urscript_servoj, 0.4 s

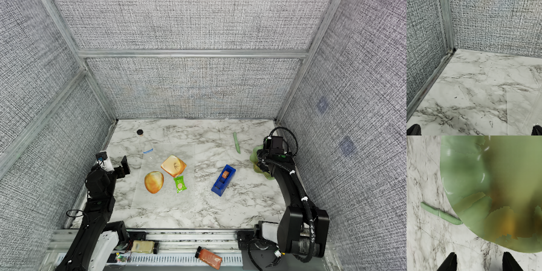R joints -6 74 54 -35 1 74, 334 -349 143, 56 -9 -82, -82 -18 -54, 39. L joints 9 40 17 11 -3 0, 296 362 191, 95 20 -22, 21 -98 0, 93. Camera -125 -50 885, 64 0 -77, 0 -100 0
servoj([-0.1083, 1.2879, 0.9448, -0.6127, 0.0149, 1.2845]) # right
rq_move(149) # right
servoj([0.1617, 0.6952, 0.2961, 0.1850, -0.0535, -0.0071]) # left
rq_move(3) # left

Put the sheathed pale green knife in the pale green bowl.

servoj([0.0054, 1.7183, 1.3810, -0.7332, 0.0341, 0.7257]) # right
rq_move(148) # right
servoj([0.1610, 0.7038, 0.2959, 0.1853, -0.0521, -0.0084]) # left
rq_move(1) # left
